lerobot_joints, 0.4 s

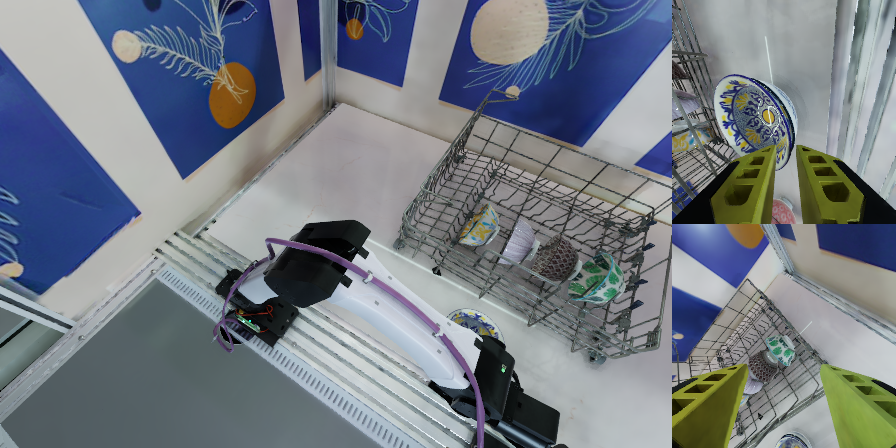R joints -12 62 72 -52 0 40, 303 -370 293, 71 -15 -68, -58 -67 -46, 70. L joints -87 123 98 -60 -29 11, 103 -120 79, 49 -5 -87, -87 9 -49, 17. Camera -129 6 708, 49 31 -82, 54 -84 0
{"right_j1.pos": -11.7, "right_j2.pos": 62.4, "right_j3.pos": 71.8, "right_j4.pos": -52.2, "right_j5.pos": 0.1, "right_j6.pos": 39.9, "right_grip.pos": 76, "left_j1.pos": -87.3, "left_j2.pos": 122.5, "left_j3.pos": 98.0, "left_j4.pos": -60.0, "left_j5.pos": -29.0, "left_j6.pos": 10.9, "left_grip.pos": 18}

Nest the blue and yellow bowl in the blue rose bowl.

{"right_j1.pos": -11.7, "right_j2.pos": 62.4, "right_j3.pos": 71.8, "right_j4.pos": -52.2, "right_j5.pos": 0.1, "right_j6.pos": 39.9, "right_grip.pos": 76, "left_j1.pos": -88.3, "left_j2.pos": 122.5, "left_j3.pos": 102.0, "left_j4.pos": -68.4, "left_j5.pos": -28.7, "left_j6.pos": 9.0, "left_grip.pos": 20}
